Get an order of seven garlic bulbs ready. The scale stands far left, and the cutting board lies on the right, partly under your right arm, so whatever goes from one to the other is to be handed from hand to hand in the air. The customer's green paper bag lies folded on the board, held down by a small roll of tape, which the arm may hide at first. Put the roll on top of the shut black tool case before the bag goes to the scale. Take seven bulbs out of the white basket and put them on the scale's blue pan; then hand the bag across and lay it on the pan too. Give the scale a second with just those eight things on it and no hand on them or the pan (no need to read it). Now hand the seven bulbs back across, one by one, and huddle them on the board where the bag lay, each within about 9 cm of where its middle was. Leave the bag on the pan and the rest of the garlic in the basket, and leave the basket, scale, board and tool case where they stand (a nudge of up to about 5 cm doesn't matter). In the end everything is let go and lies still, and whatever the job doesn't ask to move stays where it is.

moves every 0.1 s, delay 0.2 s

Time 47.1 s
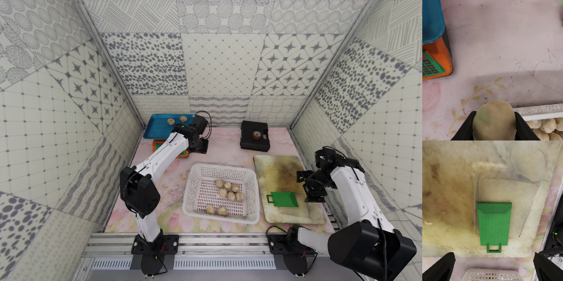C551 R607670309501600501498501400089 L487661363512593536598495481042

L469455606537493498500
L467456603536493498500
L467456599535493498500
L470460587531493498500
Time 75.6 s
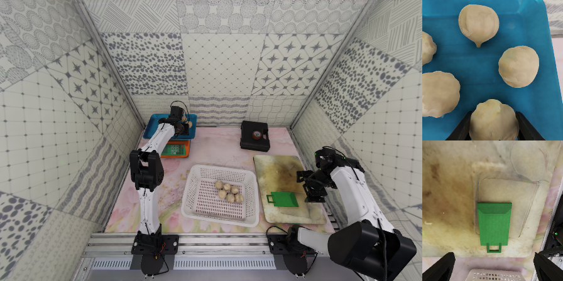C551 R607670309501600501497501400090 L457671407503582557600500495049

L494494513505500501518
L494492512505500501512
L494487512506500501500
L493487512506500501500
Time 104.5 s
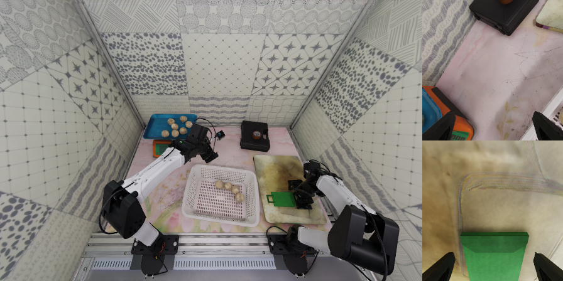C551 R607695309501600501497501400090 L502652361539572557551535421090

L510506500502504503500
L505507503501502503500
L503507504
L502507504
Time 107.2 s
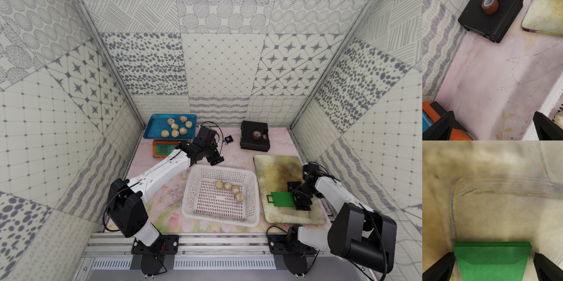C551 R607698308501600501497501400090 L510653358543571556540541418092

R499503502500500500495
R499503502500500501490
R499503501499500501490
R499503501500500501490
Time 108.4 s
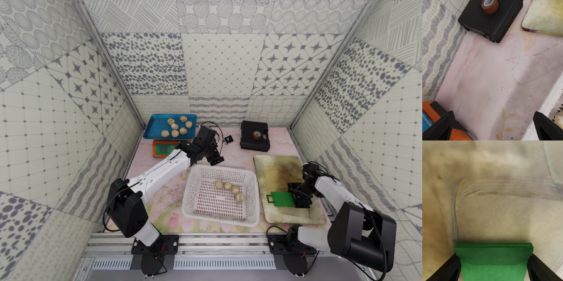C551 R607698309501600501497501400073 L510653358543571556540541418092

R499503499
R499503499
R496497493497500502500
R494491487494500503500
R492473483492500503500
R491456479490500504500
R493433488495501503500
R495418494499502501500
R487422508503502502500
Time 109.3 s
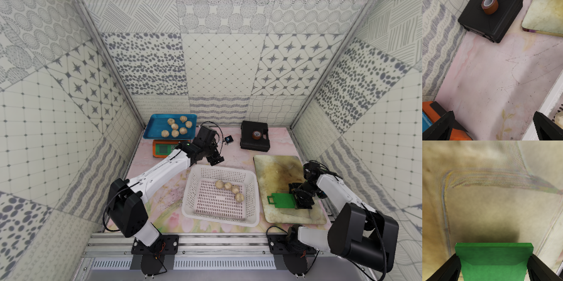C551 R606695306499600495497495400073 L510653358543571556540541418092

R479432517506502503500
R461455532508499506500
R449471545510496508500
R439484554511493509500
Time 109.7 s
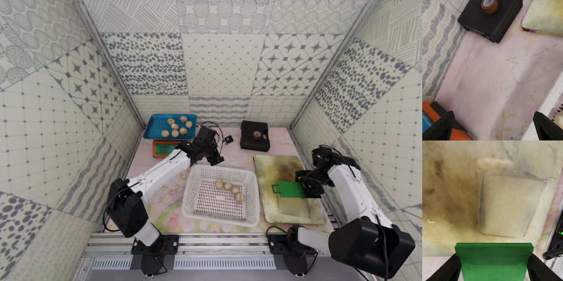C551 R605670313500600503498503400073 L510653358543571556540541418092

R436488560512491510500
R435489563514490510500
R434488564515490510500
R434488562515489511500
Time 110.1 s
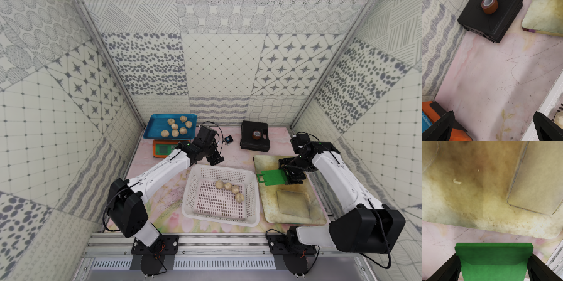C551 R586667329492599509511509401073 L510653358543571556540541418092

R433487562514488511500
R433486562514488511500
R432486561513488511500
R433487558513488511500
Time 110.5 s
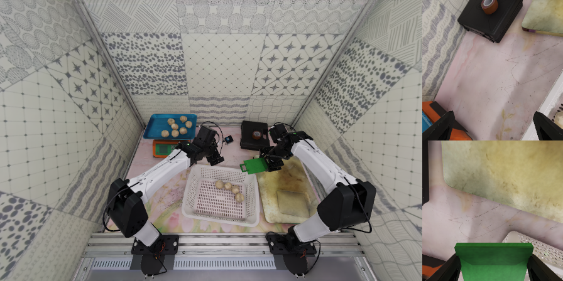C551 R567667346483597516524520405073 L510653358543571556540541418092

R434487556512488511500
R442487549511489510500
R449487543509490509500
R463487529508493507500
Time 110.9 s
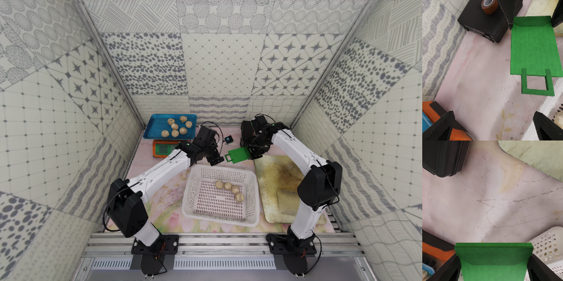C551 R547668364474594522534530411073 L510653358543571556540541418092

R473486521506495505500
R483487509504496504500
R488486506504497503500
R492488501503498503500
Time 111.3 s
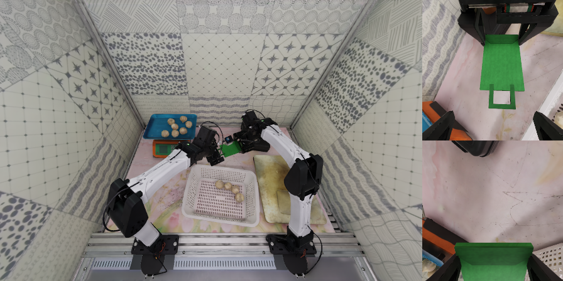C551 R537668374468591525538536415073 L510653358543571556540541418092

R492489500503498503500
R492489500503498503500
R492489500503498503500
R493489501503498502500
R495489501503498502500
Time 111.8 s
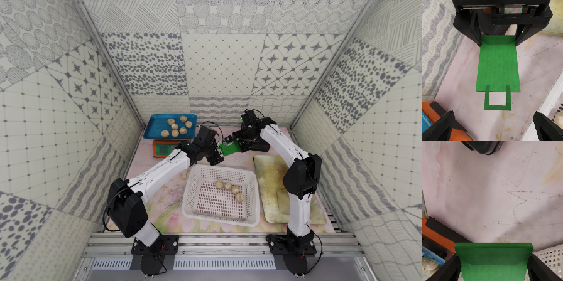C551 R536668375468591525538537415073 L510653358543571556540541418092

R497490502503499502500
R499492502
R500493502
R500493501
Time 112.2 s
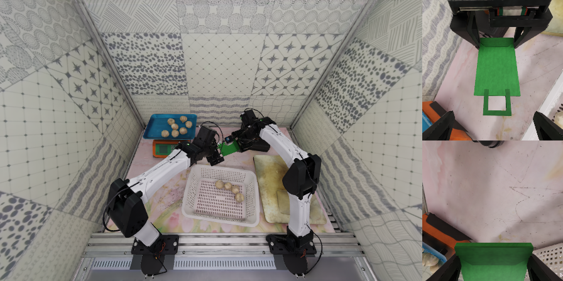C551 R535667375466590526539538416073 L510653358543571556540541418092

R501494501
R501494500
R501496500
R501496500
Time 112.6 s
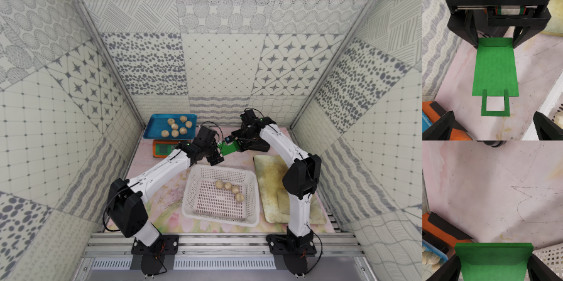C551 R534666375465590526539539417073 L510653358543571556540541418092

R501498500
hold
hold
hold
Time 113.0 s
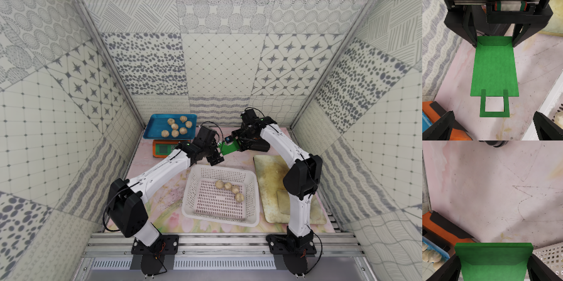C551 R534665375465590527539540417073 L510653358543571556540541418092

hold
L505503504501500499500
L509505509502501499500
L515514517
L520524523
L519524523501501499500
L517517519501501499500
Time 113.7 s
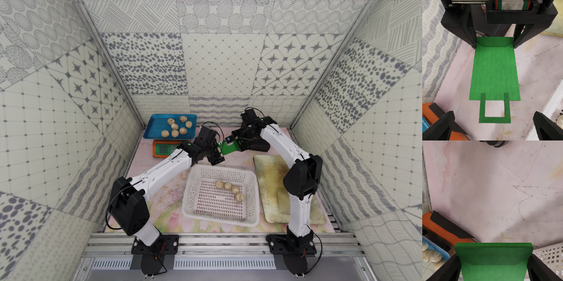C551 R534665375465590527539540417073 L512656360543571556540541418092

L513503514502501498500
L510495511503500497500
L507495508503500498495
L506497507503500498495
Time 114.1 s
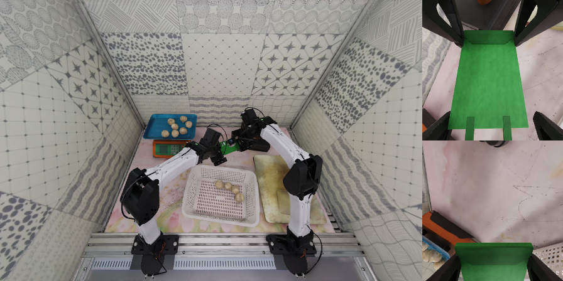C551 R534665375465590527539540417073 L515664364542574553538539416092

L506498506502500499490
L505498506502500499490
L505499506502500499490
L505499505502500499490
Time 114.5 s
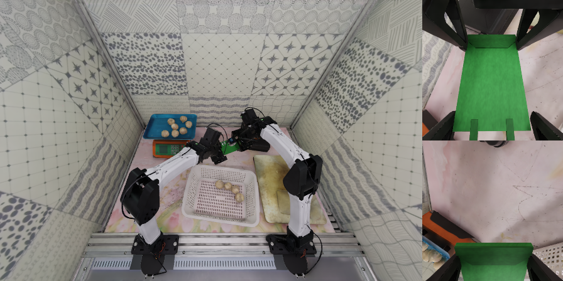C551 R534665375465590527539540417073 L515663364542573554539539417083

L505499505502500499490
L503500503501500499490
L503499502501500499490
L502499501500500500495
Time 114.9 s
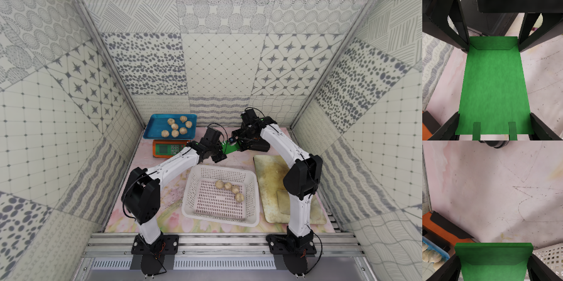C551 R535665375465590527539540417073 L516663365543572555539540417073

R499500499 L502499501500500500495
R498500498 L501499501500500500495
R498500498 L500499500500500500505
R497500497
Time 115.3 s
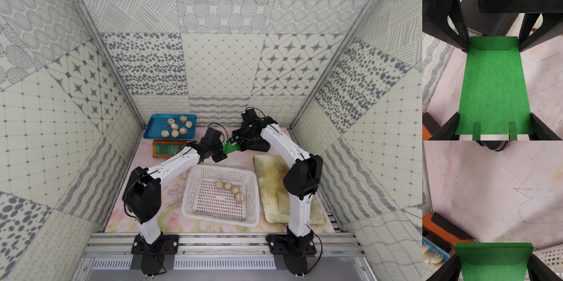C551 R535665376466590528538541417073 L517663366543572555539540417073

R497500497
R498500498499500500520
R499500498499499500520
R504496499500497500514
R510493503501495500500
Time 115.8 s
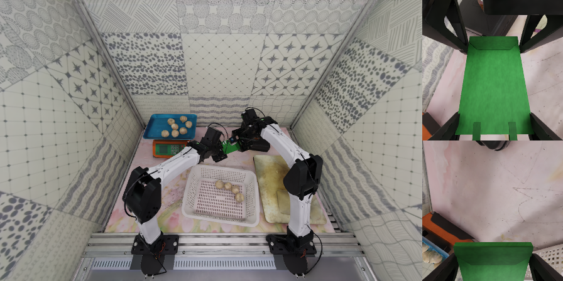C551 R535665375465590527539540417085 L517663366543571555539541417073

R517481512509489504500 L494499496
R521470519517483508500 L489498492498500500500
R518464517529475514500 L475489489498498498500
R509460510538468519500 L461481486497495496500
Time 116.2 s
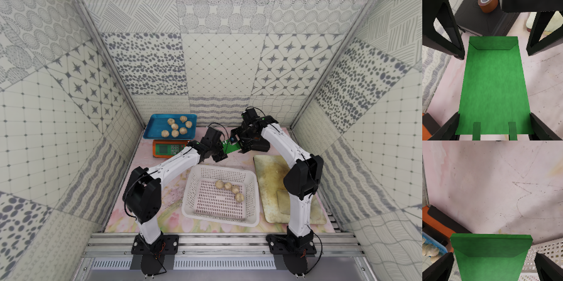C551 R535663374461588525543542420092 L517663366543571555539541417073

R497463497542463522500 L442473498496487491500
R490463494544461525500 L432468513496480487500
R489468492543462525500 L426474525496475484500
R492471490542462525500 L425484529494473484500
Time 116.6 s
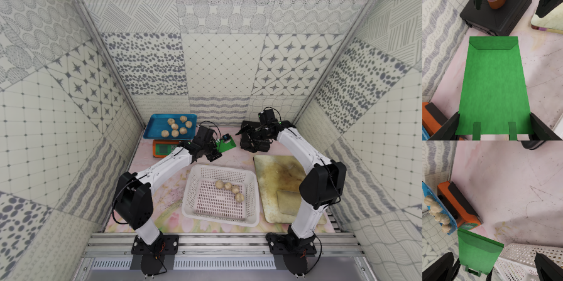C551 R541657373442575532550563441092 L509659365543571556543539418073

R497475492538467523500 L427488530495474484500
R499478491535470522500 L429485531497476483500
R501485494524480516500 L429481533500478483500
R503493499515488511500 L430479537503479484500
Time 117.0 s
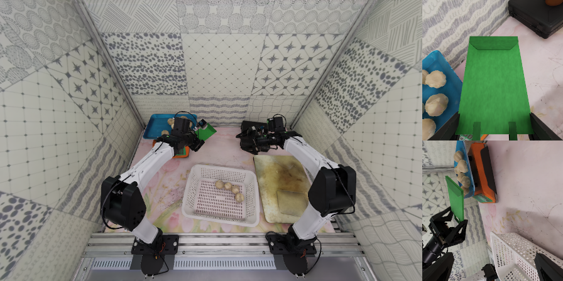C551 R539652367415545526542589485092 L481652378533566567573527437073

R504497502509494506500 L429486537505481485500
R504500504506497504500 L429493536505483486500
R504503505504499502500 L427499533505484487500
R505504506504500502500 L426498533507485488500
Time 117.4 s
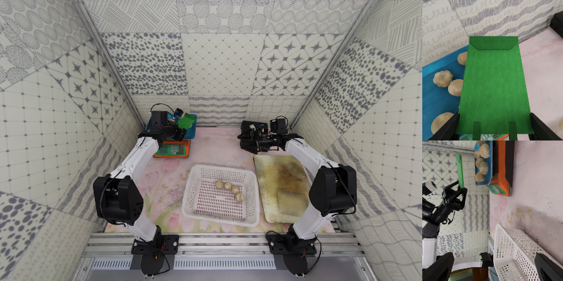C551 R539649365408533520534594501092 L455647390524560576589518458073

R505504506503500501500 L427498531507486489500
R505503506503500501500 L428499530507487490500
R505502506 L440510527504490492500
R503503505 L452521524500492494500
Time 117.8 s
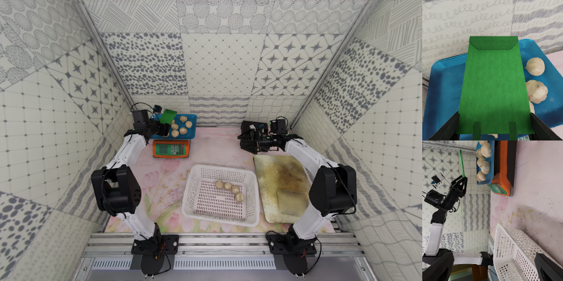C551 R539649365407531520532595502092 L429649400515555582597509477073

R501504503 L470538520496496496500
R500505502 L480548518492499497500
R500504501 L490546511492500497500
R500502500 L494538505492500497500
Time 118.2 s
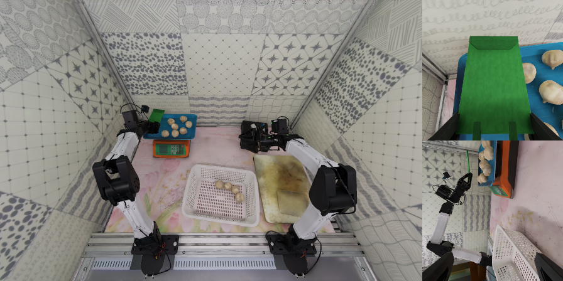C551 R540649366407530520532595505092 L413657408509555583599505486073

L496526499494500498500
L497517498495500498500
L497511498497500499500
L497509498497500499500
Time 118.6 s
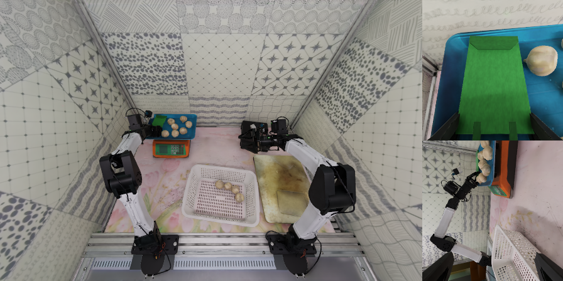C551 R540650367407530520532595505092 L412669411510561579599501486073

L497509497497500499515
L497509497498500499515
L497509496498500499510
L497509496
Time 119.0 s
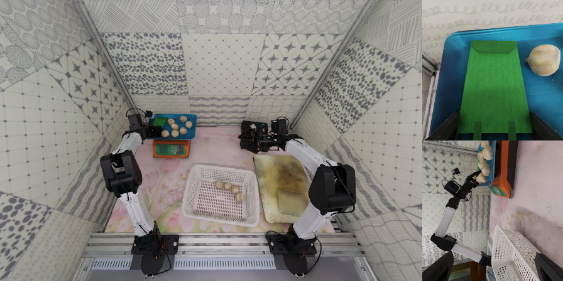C551 R540650367407530520532595505092 L412670411510561578599501486081

L497509496
L497509496
L497509496
L498508496
L499509497
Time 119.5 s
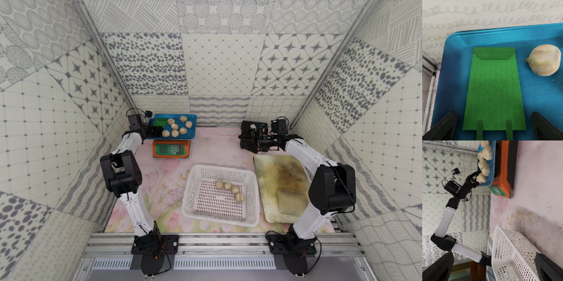C551 R540650367407530520532595505092 L412670411510561578599501486086

L500508497
L501507498
L501504498
L500503499
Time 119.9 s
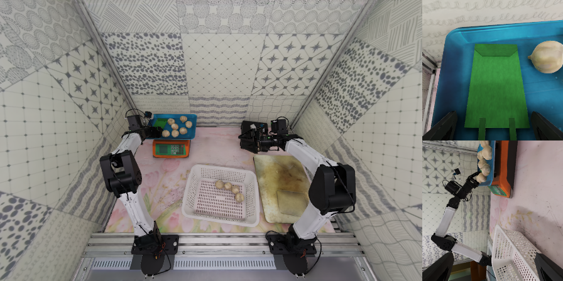C551 R540650367407530520532595504092 L411671411511562578599500486086

L500503499
L499502499
L499502499
L499502499
L499502499
L499502499
L499502499
L499502499
L500502499
L500500495497500500500
L501498491495500499500
L503483485493501499500
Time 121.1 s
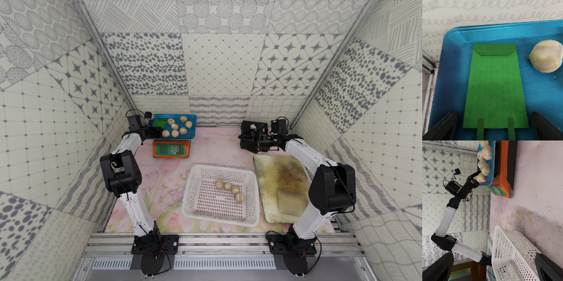C551 R540650367407530520532595504092 L412671410511562578599500485086

L503469481492502498500
L508456474492508500500
L513443471496515503500
L526441465498528504495
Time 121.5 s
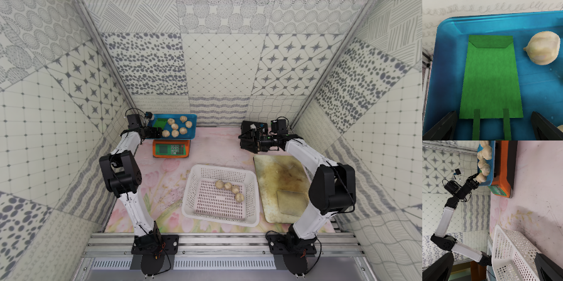C551 R540650367407530520532595504092 L412671407513568572599497484086

L539443458498538503495
L540449461499538502490
L538458465499534501490
L527470478500522500490
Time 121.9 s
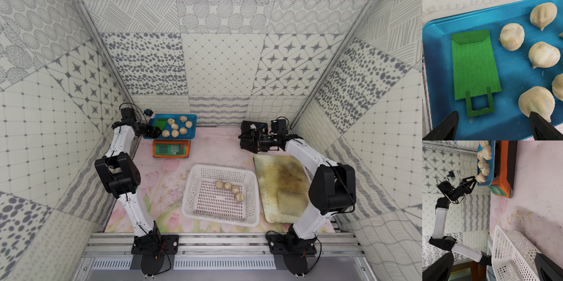C551 R540650367407530520532595504092 L415664400523574563594498467082

L519479490501513498490
L513489497501507497491
L510491500502505497494
L509488500503504497500
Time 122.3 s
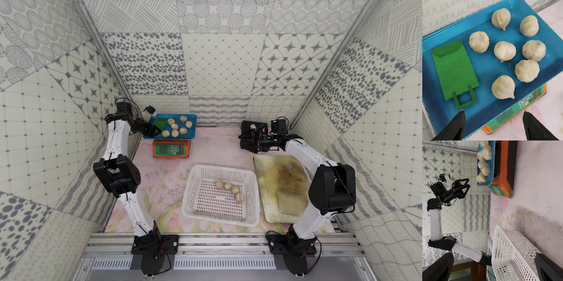C551 R540650367407530520532595504092 L421654394535576555584500446066

L509484501504504498500
L509483502505503498500
L508483503505503498500
L507486502504502498500
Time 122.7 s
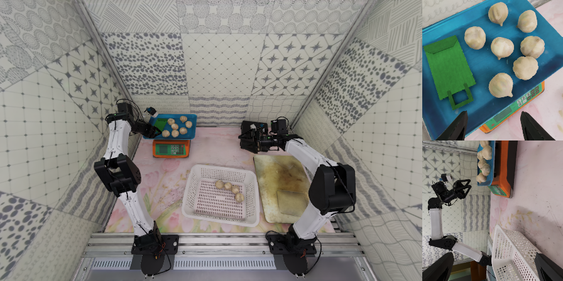C551 R540650367407530520532595504092 L422655393536577553583499445062

L505488502504502499500
L504492501
L503495500
L502496500
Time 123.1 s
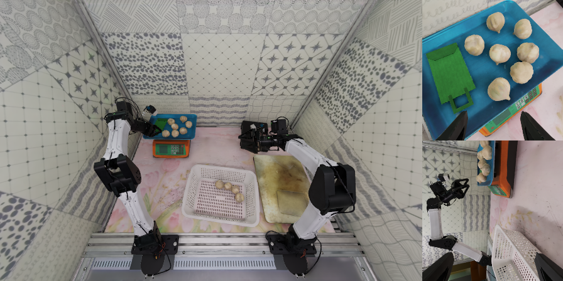C551 R540650367407530520532595504092 L423652394538575554582499443062

L500496500
L499496500
L499496500
L499497500
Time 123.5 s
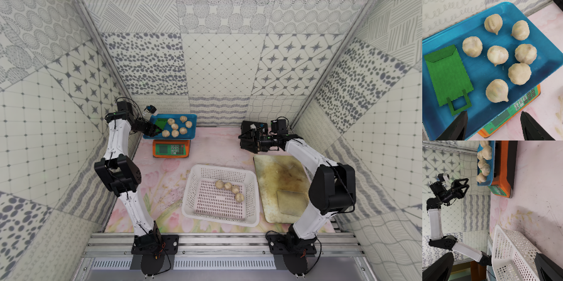C551 R540650367407530520532595504092 L424652394539574554582498442062

L499497500
L499497500
L499497500
L499497500
L499497500
L499497500
L499497499
L499497499
L500498500
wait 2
L499502500
L499502500
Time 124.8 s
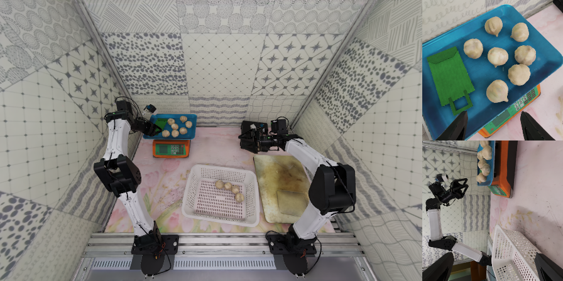C551 R540650367407530520532595504092 L424651394539574555582500442062

L499502500
L499502500
hold
L499509501497499502500
L499516502496499505500
L503530506493499507500
L509544510490500509500
L515554516491500506500
L517562522492500503500
L512558518492499500500
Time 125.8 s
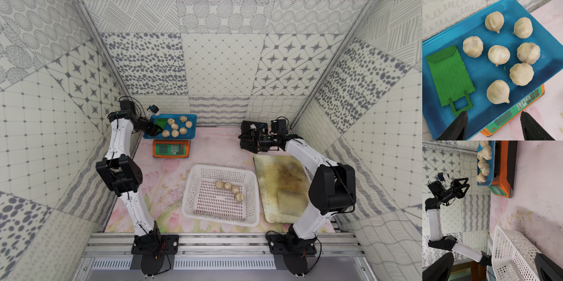C551 R540650367407530520532595504092 L425652394535577554582503443062

L508550513493499499500
L503538507493498499500
L502531502493498499500
L502527501494498499500
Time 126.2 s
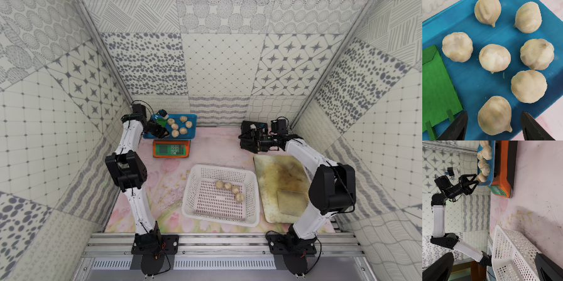C551 R540650367407530520532595504092 L431664399534580550580504440062

L502527501494499499500
L503528501493499499495
L502528500493498499495
L502528500493498499490
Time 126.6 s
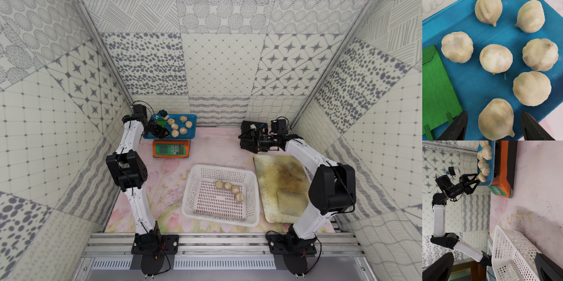C551 R540650367407530520532595504092 L431665400534580550580504440061

L502526500494498499490
L502526499493498499490
L502526499493498498490
L501523499494499499490
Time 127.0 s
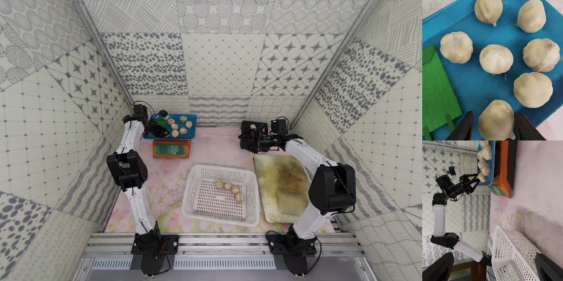C551 R540650367407530520532595504092 L431666401534580550580504440049

L501517498495499499490
L500515498496500499490
L500514498496500499495
L500514497496500500495
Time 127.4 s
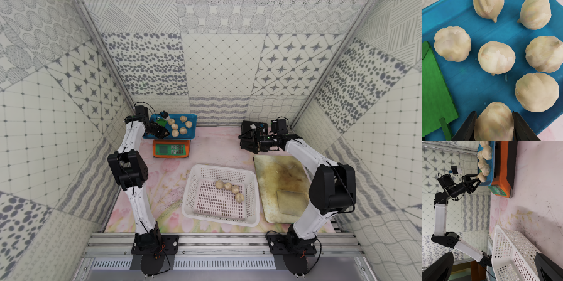C551 R540650367407530520532595504092 L431668401534580549581502441042

L500514497496500500495
L500514497496500500505
L500514498496500500500
L500514497496500500500
L500513498496500500500
L500514497496500500500
L500514497496500500500
L500514497496500500500
R495500505500501500500 L501501497498500498500
R491500509500503500500 L503489497501501497500
R479504511 L503472494503501494500
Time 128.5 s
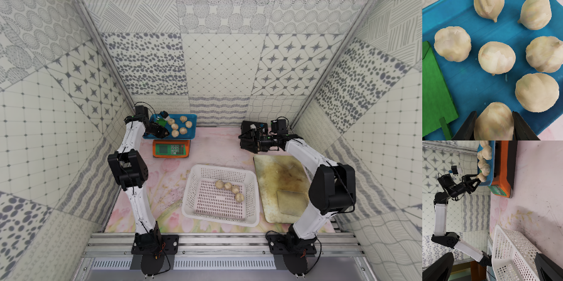C551 R540650367407531520532595504092 L431668401534580549581502441042

R470508511 L503456492505501491500
R468513505500499500500 L503432492510501489500
R473519501499497500500 L501409495516501488500
R486520502 L507402498522503488500
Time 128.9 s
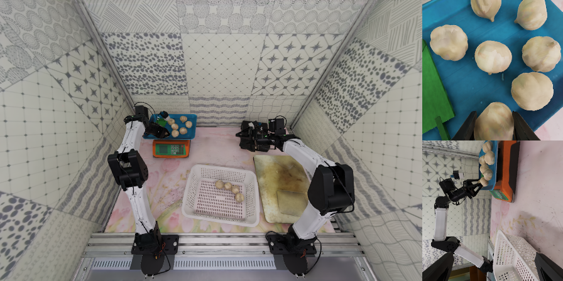C551 R535649369407530523532595505092 L432667400536580548581498441042

R493518502 L517403497525505489500
R496514501 L541419490524510488500
R496512501 L559425485526513488500
R496512500 L578432480526517487500
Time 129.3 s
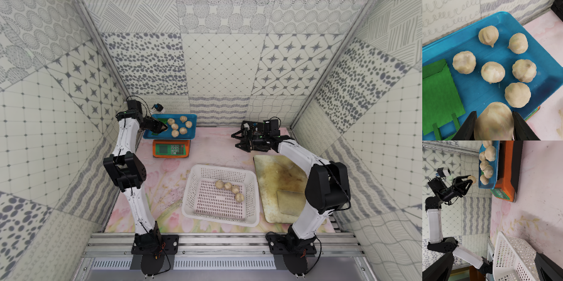C551 R531651369407530521532595506092 L433654401543572555581496442042

R496512500 L587433480527519486500
R496512500 L587437481527518485500
R496509500 L583442481527517485500
R498504500 L579449480526515485500
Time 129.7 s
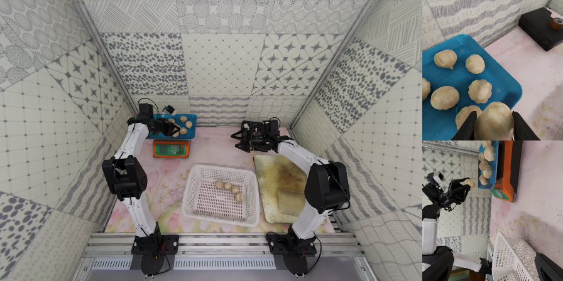C551 R531652369407530521532595506092 L456651394559561553571491430042

L578451480526514485500
L577456480526513486500
L576458481526512485500
L573463481525512486500
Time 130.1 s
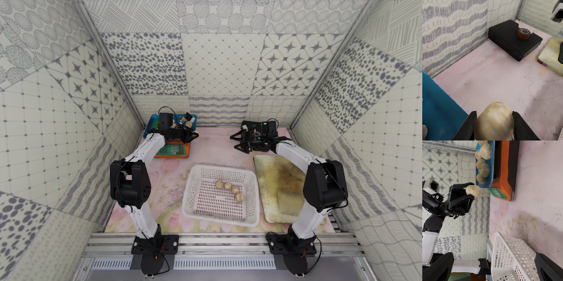C551 R530654369407531520532595504092 L483656386573550547559489420042

L570466482523511486500
L560469486521509488500
L552477490518508490500
L534483495513505493500
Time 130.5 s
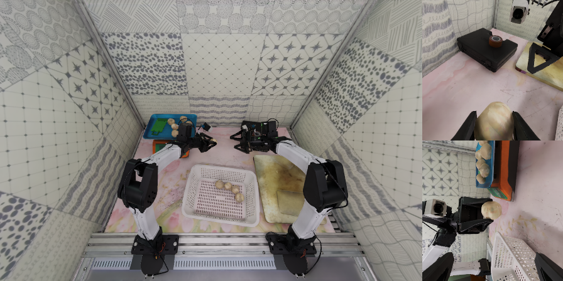C551 R530654369407531520532595504092 L508661376583540539546491411042

L521484497510503495500
L509475501510501495500
L504467504511500495500
L500465507511500495500
